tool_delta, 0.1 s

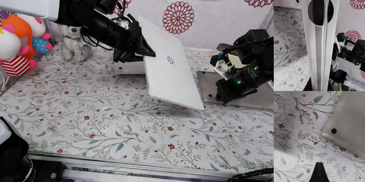R 285 356 396, -10 90 42, 94 -6 35, 0. L 44 221 417, 83 53 18, 56 -80 -20, 15. Camera 431, 2 65 76, 100 -4 0

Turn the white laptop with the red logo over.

R506496501500504494500 L507501460529508516485
